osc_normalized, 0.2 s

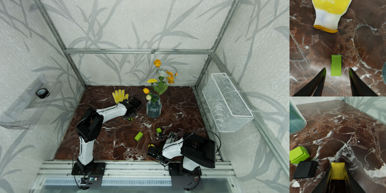R 178 -232 15, 74 -38 -55, -45 -89 1, 31. L 375 76 51, 40 13 -91, 37 -93 3, 54. Camera -120 -52 886, 64 0 -77, 1 -100 0

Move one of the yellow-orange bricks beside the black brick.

[0.000, 0.000, 0.000, 0.000, 0.000, 0.000, 0.62, 0.002, 0.000, 0.005, -0.003, 0.002, -0.006, -0.13]
